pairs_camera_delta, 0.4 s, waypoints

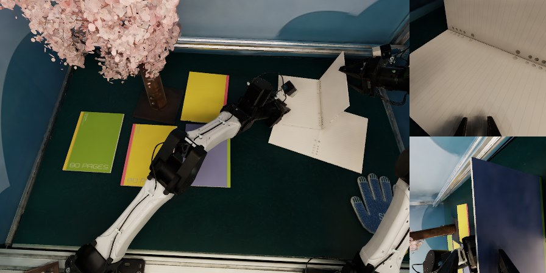R 426 -189 812, -69 -26 68, 48 53 70, 41. L 272 -97 914, 82 -11 56, 40 82 -42, 20. Camera 781, 1 -46 -89

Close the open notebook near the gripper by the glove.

R: position x=+0 y=-2 z=-3 rotation rx=+0.7 ry=+0.0 rz=-0.1 grip=-1 | L: position x=-6 y=+21 z=+20 rotation rx=-3.7 ry=-2.5 rz=+1.6 grip=+1
